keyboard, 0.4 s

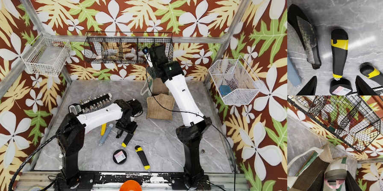R 73 507 604, 2 58 82, 80 -49 33, 32. L -95 805 374, -1 100 -1, 91 1 -41, 62. Camera 886, 0 78 63, 100 0 0

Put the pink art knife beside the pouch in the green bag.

R> d15 f52 w8 k11 e3 j10 x6 L> d5 f42 s5 x1
